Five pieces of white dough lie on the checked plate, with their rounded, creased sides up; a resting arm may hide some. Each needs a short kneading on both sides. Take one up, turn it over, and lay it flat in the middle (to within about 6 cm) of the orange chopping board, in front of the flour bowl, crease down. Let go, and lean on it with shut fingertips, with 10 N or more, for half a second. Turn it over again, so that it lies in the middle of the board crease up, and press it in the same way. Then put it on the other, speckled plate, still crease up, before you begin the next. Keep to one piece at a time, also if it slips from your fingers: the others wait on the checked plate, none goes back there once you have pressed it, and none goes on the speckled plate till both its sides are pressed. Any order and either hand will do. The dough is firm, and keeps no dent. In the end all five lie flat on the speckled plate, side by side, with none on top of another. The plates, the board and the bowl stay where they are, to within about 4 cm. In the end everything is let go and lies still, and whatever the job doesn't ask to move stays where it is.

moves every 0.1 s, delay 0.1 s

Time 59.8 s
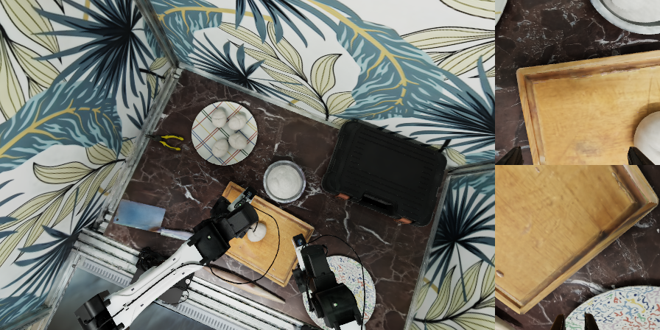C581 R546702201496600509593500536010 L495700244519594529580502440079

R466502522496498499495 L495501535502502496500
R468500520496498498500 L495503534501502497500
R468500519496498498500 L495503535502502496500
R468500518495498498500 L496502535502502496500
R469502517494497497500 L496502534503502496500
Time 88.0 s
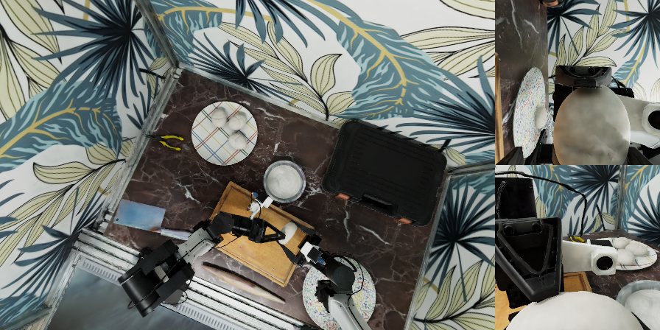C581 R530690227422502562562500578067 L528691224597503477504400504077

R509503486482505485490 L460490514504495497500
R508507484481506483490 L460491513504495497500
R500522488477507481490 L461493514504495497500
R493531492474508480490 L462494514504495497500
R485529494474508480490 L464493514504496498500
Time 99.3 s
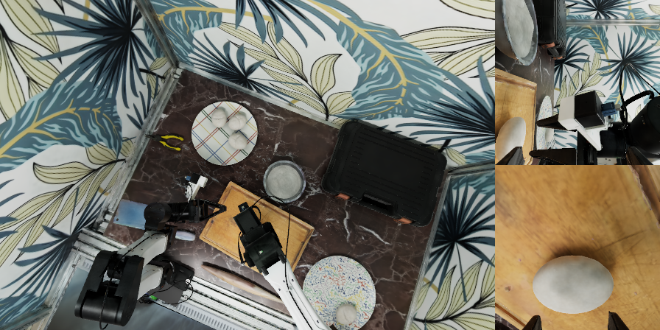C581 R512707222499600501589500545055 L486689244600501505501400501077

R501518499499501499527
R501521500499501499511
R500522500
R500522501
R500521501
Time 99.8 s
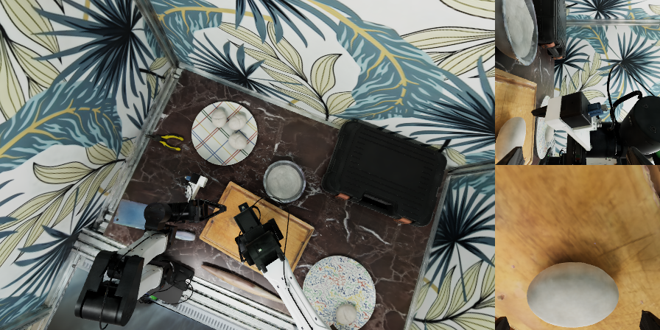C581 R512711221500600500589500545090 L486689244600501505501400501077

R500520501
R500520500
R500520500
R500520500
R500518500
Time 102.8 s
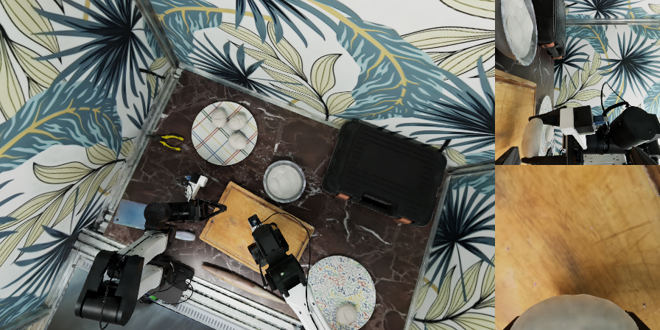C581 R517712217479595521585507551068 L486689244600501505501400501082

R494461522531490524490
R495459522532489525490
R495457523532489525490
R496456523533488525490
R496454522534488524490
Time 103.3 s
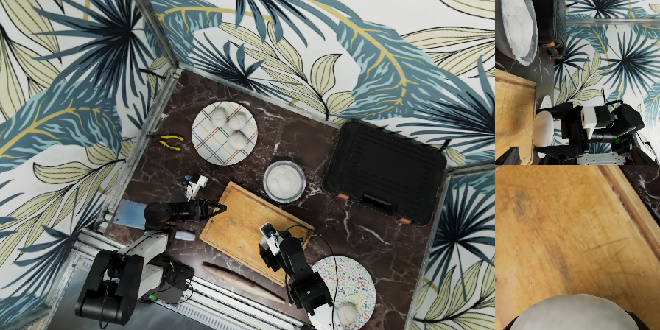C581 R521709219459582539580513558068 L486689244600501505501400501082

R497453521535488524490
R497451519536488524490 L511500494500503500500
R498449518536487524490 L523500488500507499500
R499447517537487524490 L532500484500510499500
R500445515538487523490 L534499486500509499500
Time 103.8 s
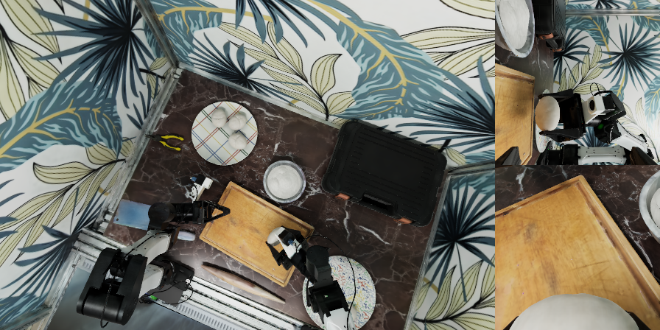C581 R526705223437555555573516567068 L492690239600501495501400502082

R500446513539487523490 L533497488501507499500
R501451509537487522490 L533497489501507499500
R500455506533488519490 L533499489501507500500
R499454503530489516490 L534499489500506500500
R497453501529490513490 L534500489500506500500
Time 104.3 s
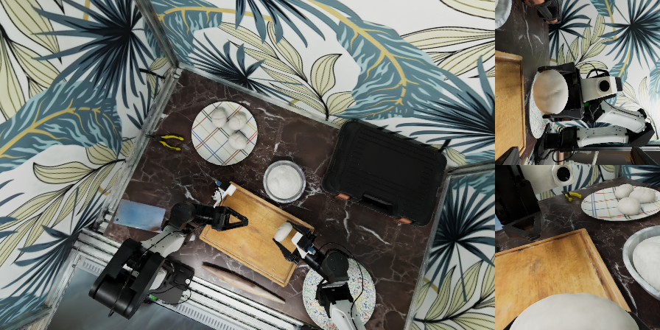C581 R530700226425526561565512575068 L505689233598500480500400500082

R499457499526491512490 L534502488499507501500
R499465497521493509490 L530503493499503501500
R499471496516495506490 L527503496
R497475495513496503490 L524504498499497501500
R498479496511497502490 L524503499499496501500
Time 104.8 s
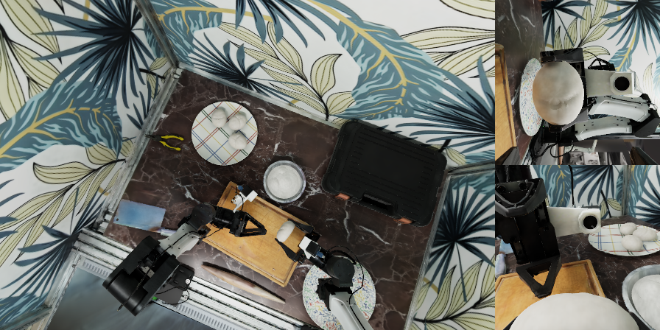C581 R530692227419506559559506580068 L518688227595500470500400500082

R498483496509498501490 L525502500499496501500
R499485497508498501490 L524502501500495501500
R499488498507499500490 L522503502499495501500
R500490499505499500490 L518503502499495501500
R500493499504500500490 L515503502500496501500
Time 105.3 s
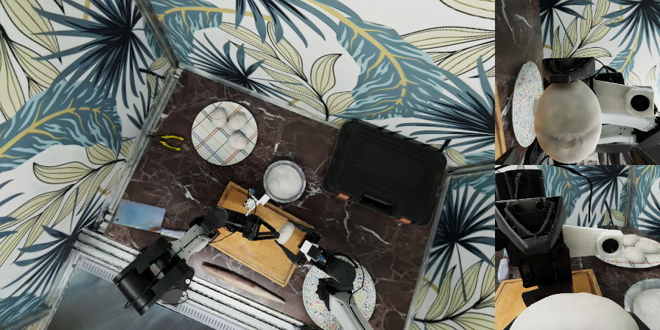C581 R529690227418502558558502582068 L526688224595500470500400500082

R500495500 L513503503500496501500
R501496500 L512502503500497501500
R501498500 L511503502500497501500
L510503501500497501500
L510503501500497501500
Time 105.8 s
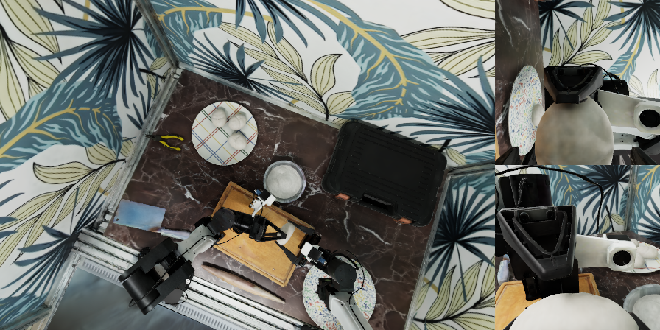C581 R529689226418501557557500582068 L531688224596500471500400501082

L507503502
L505503503
L502503504
L502503503
L502503503
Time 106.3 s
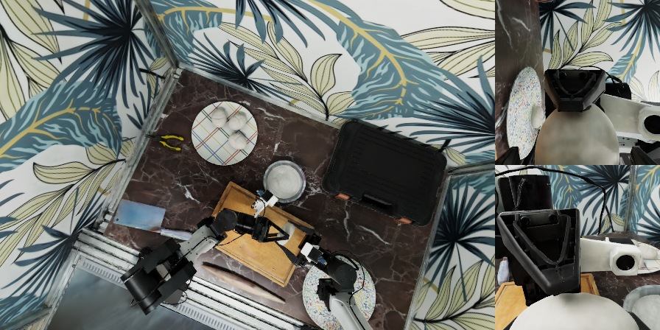C581 R529688226418500557557500582068 L532688224596500472500400501082

L502503503
L502502502
hold
hold
hold
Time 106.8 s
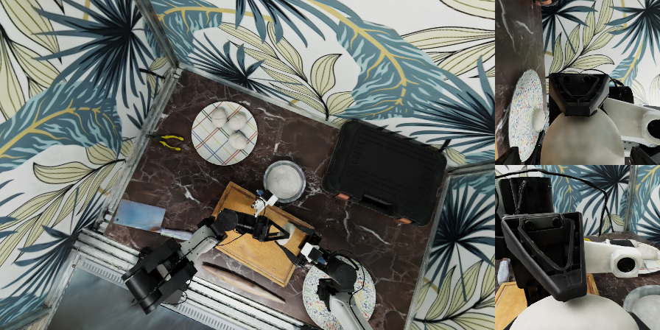C581 R529688226418500557557500582068 L533689224596501473501400501082

hold
hold
L499499500500500500493
L499499500500500499493
L499499500500500499486
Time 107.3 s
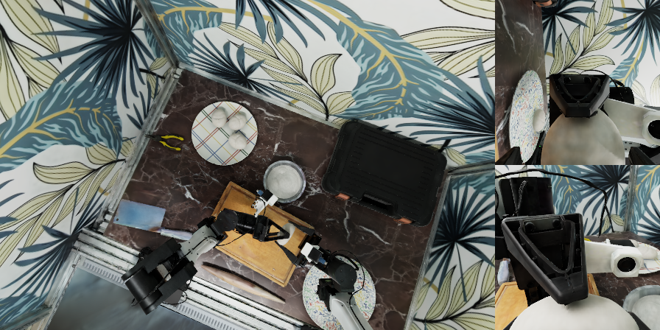C581 R529688226418500557557500582068 L533689224596501474501400501078

L499499500500500499486
L499499500500500499486
L499500500500500500486
L500501500500500500486
L500502500499500501486
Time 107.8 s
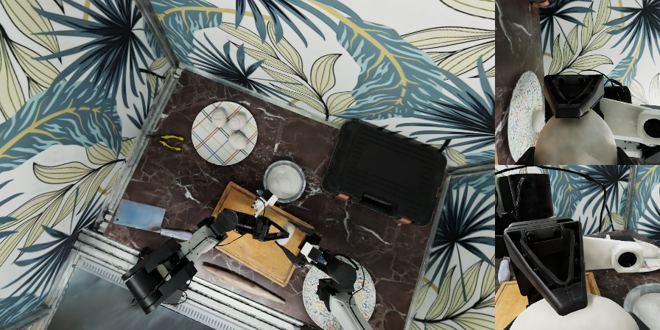C581 R529689226418501557557500582068 L533688224596500474500400500054

L500502500499500501486
L499502500499500501486
L500502500499500501493
L500502500499500501493
L500502500499500501493
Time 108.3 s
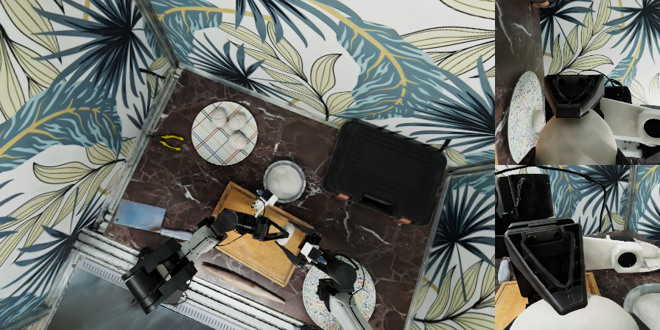C581 R529689226418501557557500582068 L533688224596500474500400500052

hold
hold
R499499501500500500524
R499499501500500500524
R511499493500500500518
R522502485 L499496500
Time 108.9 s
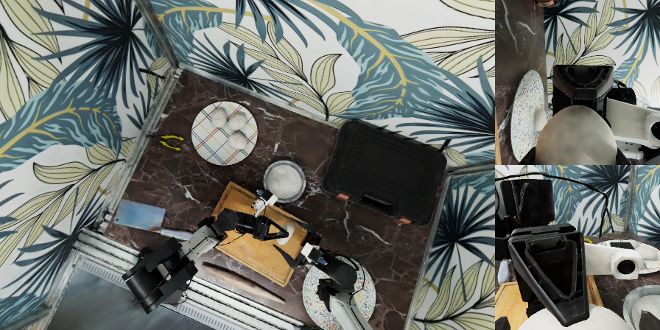C581 R530687226418500558558499582090 L533691224596502474503400502052

R528507478492504496500 L494494501507501504490
R525512473484505493500 L488495503513502510490
R517516472478507491500 L483495503518503515490
R514527473472508490500 L480497503521504517490
R513544474466511490500 L479507500520505520490
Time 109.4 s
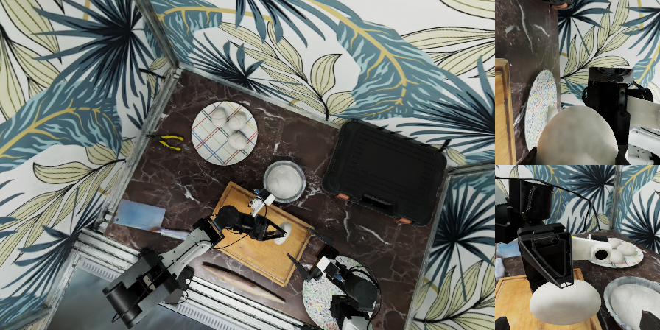C581 R539681219424505564564496577090 L530689226596514475512401493051

R514553474462513490500 L477518497519505523490
R513554474462514490500 L476523496519504524490
R511552473462514490500 L475522496520504524490
R511547475463514489500 L477519496521504523490
R508540476465513489500 L479516495521505522490
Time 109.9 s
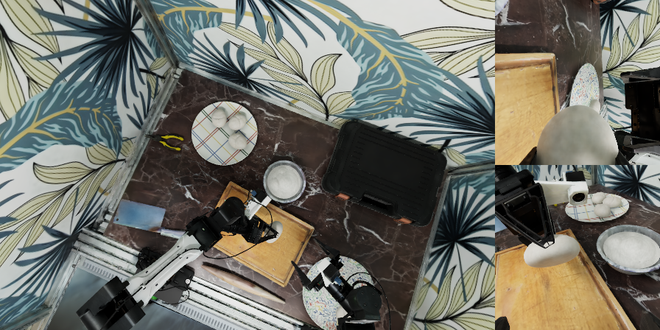C581 R545688212437534570577510563090 L523695226587544478538412472050

R508533479467513488500 L481516494521505521490
R508530478468514488500 L483515494521505521490
R509529478468514488500 L485514496522505521490
R510527478468515488500 L487512498522505520490
R510525479468515488500 L488512500523504519490
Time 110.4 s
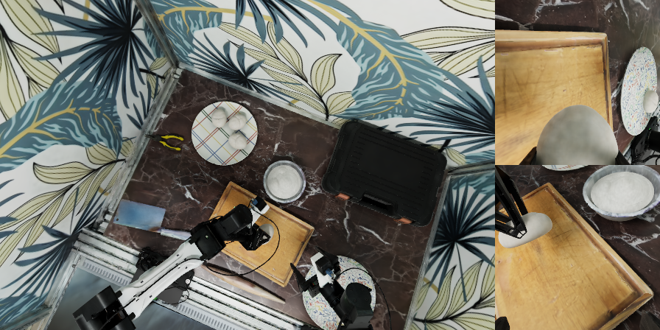C581 R546694207454562564587516547090 L517704223569571486558434453050

R509524480468516488500 L488513502522503520490
R509525480468516488500 L489514503522503520490
R510524479468516488500 L491514506522503520490
R510521479469516488500 L492517507521502520490
R509518480471514488500 L492517507519502520490
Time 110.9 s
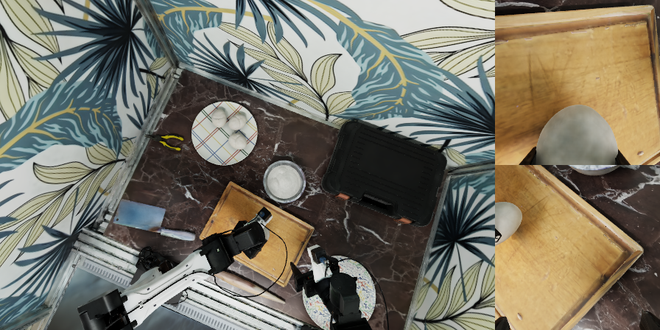C581 R548697205473583549595515528090 L514711220549587502568463436050

R508516480475512490500 L493511508516501516490
R507515481479510491500 L495506509514501512490
R507514481481508492500 L496504509512501509490
R505513483483506493500 L498504507510501509490
R504511485484505494500 L498504506509501508490
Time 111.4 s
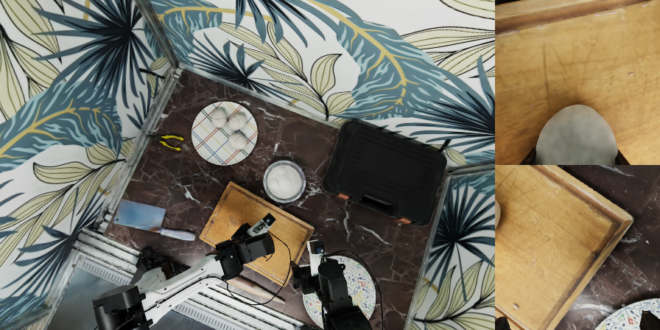C581 R549699203486593533599511512090 L512718221532594515571487431050

R503510486484505494500 L499504505509501508490
R503509486485505494500 L497505504508501508490
R503509486481507492500 L496505503506501507490
R503510484476510490500 L494505503504500506490
R503510484479508491500 L492505502502500506490
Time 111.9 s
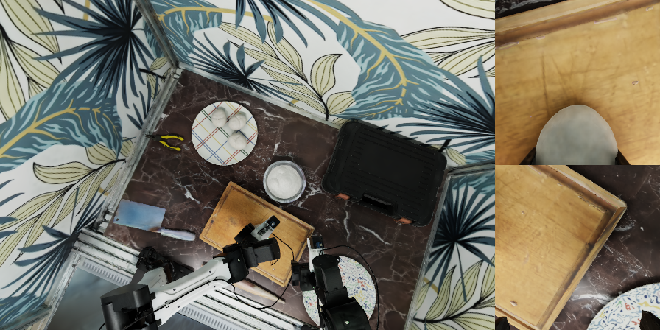C581 R549699204492597522600507504090 L514718222529593522571495429050

R504510482483505493500 L492504502501500506490
R506509479487503494500 L492504501501500505490
R505507482489502495500 L492504501501500505490
R503507486491501496500 L492504501501500505490
R502507487492500497500 L492504500501500505490
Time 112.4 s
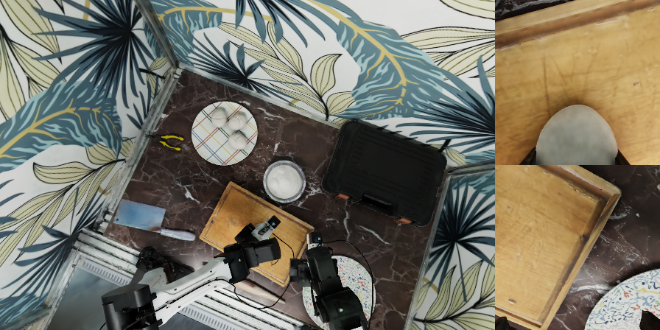C581 R550700202497599515600503499090 L514718222528593523571496430050

R502506489493500497500 L493504500501500504490
R502504491495500498500 L493504499500501503490
R501502495497500499500 L495504499
R501500498 L495503499
L495503499
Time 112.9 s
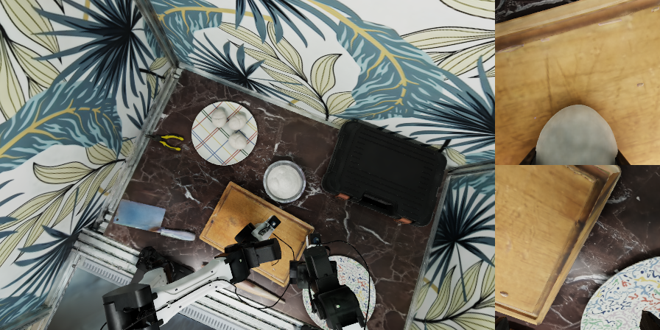C581 R550702199499600509600501499090 L513718223527593524571498429050

L495503499
L496503498
L496503498
L496503498
L496503498
L496503498
L496503498
L496503498
R500500501500500500493 L496503498499500502528
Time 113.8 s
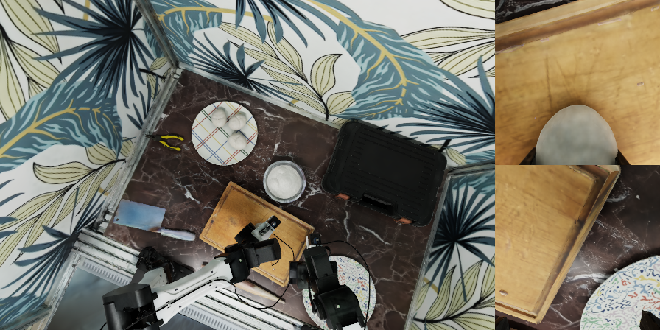C581 R550702199499600508600501499090 L513718223527593524570498429050

R500500501500500500493 L496503498499500502528
R500500500500500500486 L497503498499500502520
R500500500500500500486 L506497499
R500500500500500500486 L509496501500500496500
R500500500500500500486 L509496501500500496500
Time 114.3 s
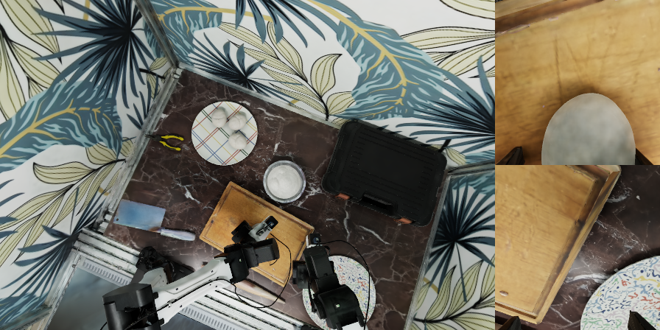C581 R550702199499600508600501499072 L510720222521595524570502429077

R500500500500500500486 L509496501500500496500
R500500500500500500486 L509496501500500496500
R500500500500500500486 L509496501500500496500
R500500500500500500486 L509496501500500496500
R500500500500500500486 L509496500500500496500
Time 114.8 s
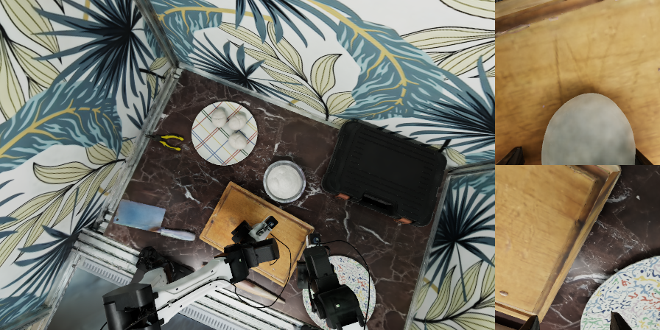C581 R550702199499600508600501499043 L510720222521595524570502429077

R500500500500500500486 L509496501500500496500
R500500500500500500486 L509496501500500496500
R500500500500500500486 L509496501500500496500
R500500500500500500486 L509496501500500496500
R500500500500500500487 L509496501500500496500
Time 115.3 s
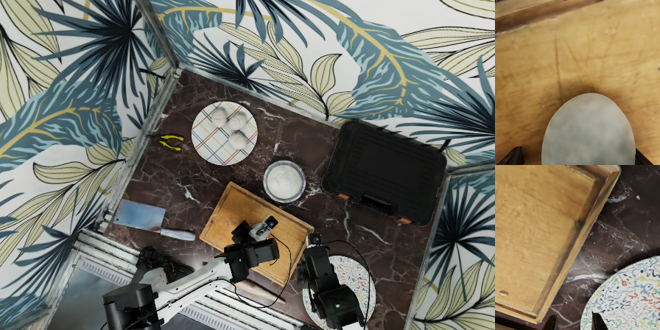C581 R550702199499600508600501499018 L510720222521595524570502429077

R500500500500500500489 L509496501500500496500
R500500500500500500492 L509496501500500496500
R500500500500500500495 L509496501500500496500
L509496501500500496500
L509496501500500496500
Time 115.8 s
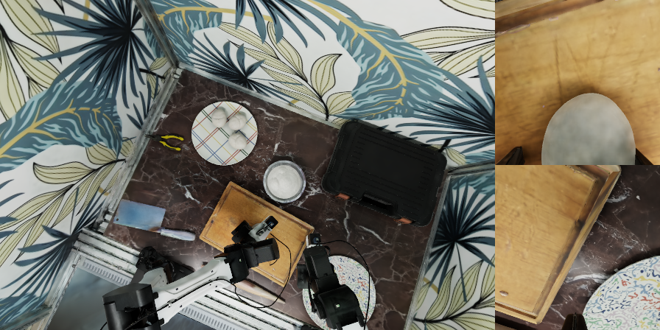C581 R550702199499600508600501499000 L510720222521595524570502429077

L509496501500500496500
L509496501500500496500
L507488498500500496500
L505480496500500496500
L502467494500500496500
L500455491500499495500
L504445503501494492500
L511439516503489489500
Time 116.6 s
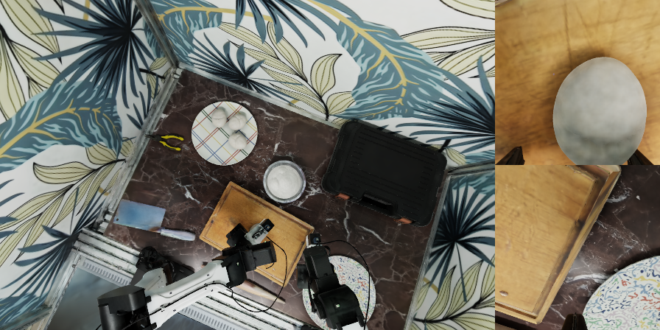C581 R550702199499600508600501499000 L504717219515597522569506428077

L512445530503485488500
L508453539504482490500
L506462544504481490500
L508466546505482490500
L511473547505482490500
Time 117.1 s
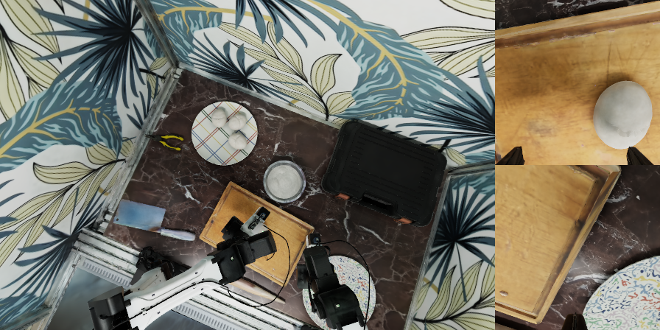C581 R550702199499600508600501499000 L502705229512596525580505440077

L512478548506482491500
L513481549506482491500
L513482550507482490500
L514482551507482490500
L514483550508482490500
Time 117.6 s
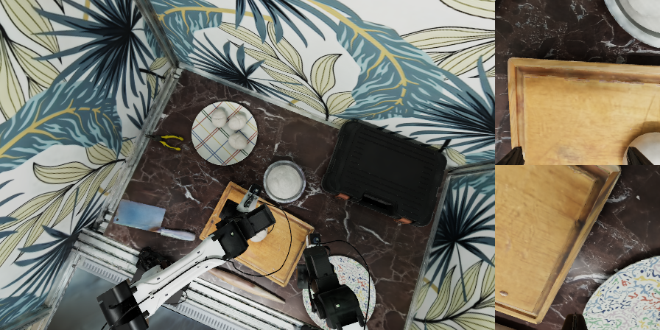C581 R550702199499600508600501499000 L499704245505596528591507460077

R488502507500501500500 L515483550509482490500
R477503514499503500500 L514484550509482490500
R467503519498504500500 L514484551509482490500
R465502519498506500500 L513485551509481490500
R467499517497507500500 L513485550510481490500
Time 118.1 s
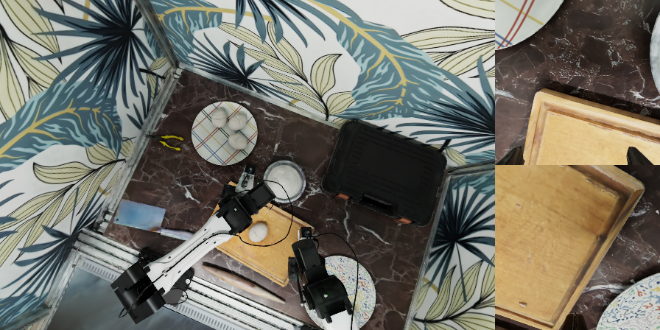C581 R543702205499600508600501499000 L499706258499595530597508476077

R468498514497508500500 L512486549510481491500
R468497513496508500500 L511486548510481491500
R468498512495508499500 L510487548510481491500
R468498511494508499500 L509487547509481492500
R468499511494507499500 L509487546509481492500
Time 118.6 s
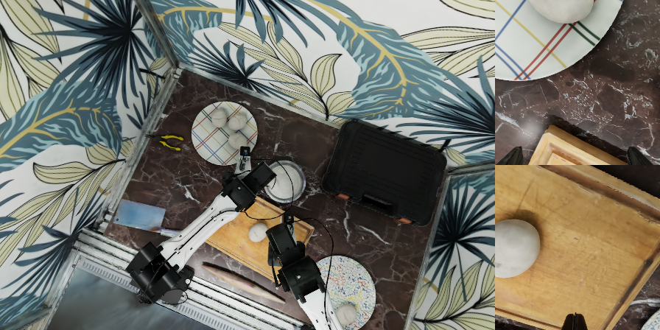C581 R527701216498600508600503492000 L498709272493594532600508498077

R469502508493507499500 L509487545510481492500
R469505508493507499500 L508488543510480493500
R472514505493507499500 L507488542510480493500
R474521503492507499500 L507489542510480493500
R485528497493506498500 L505489540509480493500
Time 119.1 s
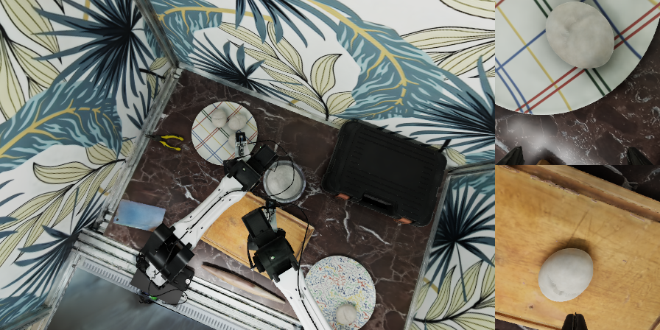C581 R515702224498600506599503486000 L498711283487594533598508516077

R492530494494504499500 L504489538509480494500
R498529492496503499500 L504489537509480494500
R498529494497502500500 L503489534509480495500
R500533492495501498500 L503489532509480495500
R502537488492501496500 L502489530509480495500
